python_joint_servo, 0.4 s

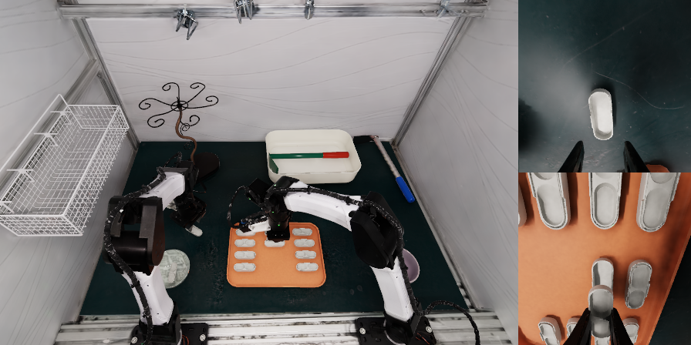R joints 49 123 99 -66 0 -40, 270 2 58, -1 -1 -100, 100 -1 0, 18. L joints -5 106 72 -57 0 -58, 328 279 52, 0 -1 -100, 80 -59 0, 37. Camera -142 77 865, 65 -3 -76, -3 -100 1
right.servo_j([0.856, 2.142, 1.719, -1.156, 0.002, -0.704])
right.gripper.move(0.018)
left.servo_j([-0.082, 1.847, 1.260, -0.990, 0.007, -1.016])
left.gripper.move(0.037)

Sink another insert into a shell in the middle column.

right.servo_j([0.867, 2.163, 1.693, -1.109, 0.014, -0.695])
right.gripper.move(0.013)
left.servo_j([-0.073, 1.868, 1.226, -0.932, 0.006, -1.090])
left.gripper.move(0.039)
